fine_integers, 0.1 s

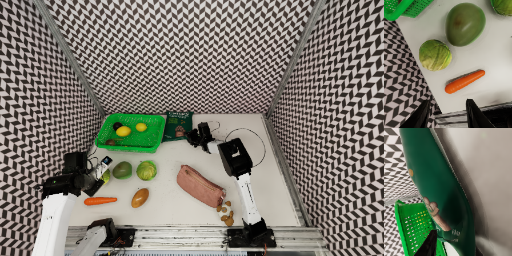R 537 -14 29, 57 67 -48, -35 -33 -88, 28. L 181 365 185, 40 23 -89, -46 -79 -41, 46. Camera -110 -61 890, 64 1 -77, 0 -100 -1
53739,-1401,2880,-19499,7730,-4024,2758,18114,36470,18542,-26469,7867,-4594,4612

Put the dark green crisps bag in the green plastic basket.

54448,-1397,3805,-19221,7660,-4503,1842,18112,36469,18540,-26480,7842,-4598,4666
